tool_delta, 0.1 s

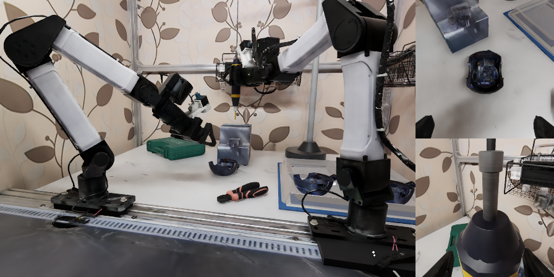R 94 -48 944, -49 3 87, 87 1 49, 70. L -20 151 785, 56 61 56, 70 1 -72, 96. Camera 287, 0 18 98, 100 0 0

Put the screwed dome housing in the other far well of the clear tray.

R502500499500501500501 L507500500500504500501
